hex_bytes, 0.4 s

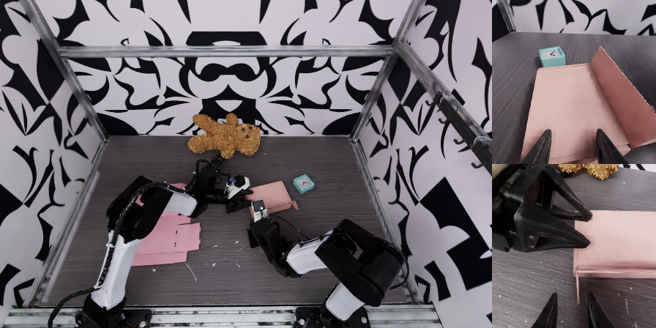R 45 825 415, -25 54 80, 95 -1 31, 29. L 26 824 508, 94 31 13, 13 2 -99, 45. Camera 878, 1 78 63, 100 -1 0

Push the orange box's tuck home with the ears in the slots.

8067FD8307E880580EAEC7FE7F57FB800800800875
